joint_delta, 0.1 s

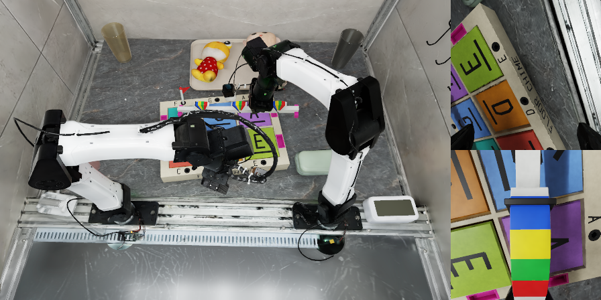R joints 33 107 89 -64 -3 -54, 320 -90 122, 8 12 -99, 100 -7 7, 14. L joints -79 84 70 -56 -11 37, 96 -11 164, 24 -29 -93, -88 34 -33, 92. Camera -197 -1 840, 45 1 -89, 2 -100 1

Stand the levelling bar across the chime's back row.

R508636640489405399486 L498494506506503495501
